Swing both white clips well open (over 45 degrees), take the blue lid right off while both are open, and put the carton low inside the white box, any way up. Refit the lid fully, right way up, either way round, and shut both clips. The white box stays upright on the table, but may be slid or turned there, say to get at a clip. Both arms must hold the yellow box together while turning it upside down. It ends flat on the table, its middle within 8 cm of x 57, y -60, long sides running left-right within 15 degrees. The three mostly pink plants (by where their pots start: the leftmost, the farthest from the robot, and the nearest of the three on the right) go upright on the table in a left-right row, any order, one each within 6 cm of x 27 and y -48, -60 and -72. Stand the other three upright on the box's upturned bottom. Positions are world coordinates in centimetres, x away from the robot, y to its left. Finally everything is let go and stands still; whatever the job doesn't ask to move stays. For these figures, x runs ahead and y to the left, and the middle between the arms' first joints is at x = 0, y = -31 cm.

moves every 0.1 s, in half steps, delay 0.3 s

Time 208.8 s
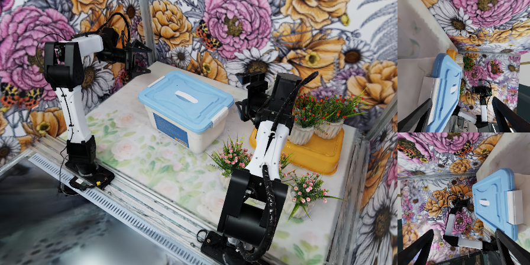C547 R532622411453521586507598480094 L453641483598520496520402501094

hold
hold
hold
hold
hold
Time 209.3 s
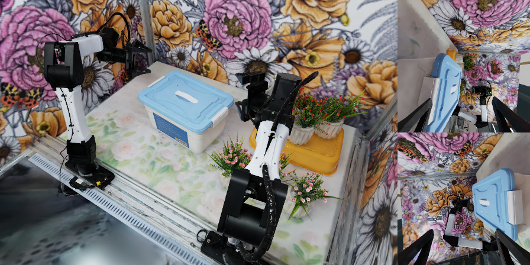C547 R532622411453521586507598480094 L453641483598520496520402501094

hold
hold
hold
hold
hold
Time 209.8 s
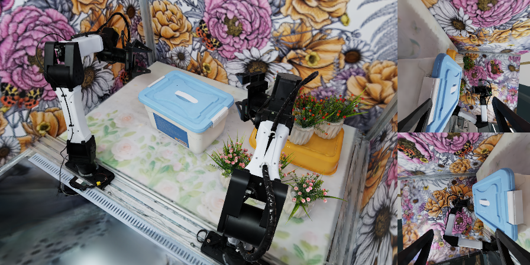C547 R532622411453520586507598481094 L453641483598520496520402501094

done
